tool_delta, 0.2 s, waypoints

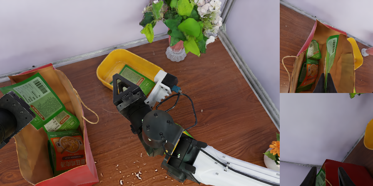R -51 483 279, -48 3 88, 24 97 10, 39. L -263 457 198, -8 75 66, 78 -37 51, 4. Camera 774, -1 89 46, 100 1 0

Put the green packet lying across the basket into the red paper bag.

R506505500495499483501 L480487532514496508496
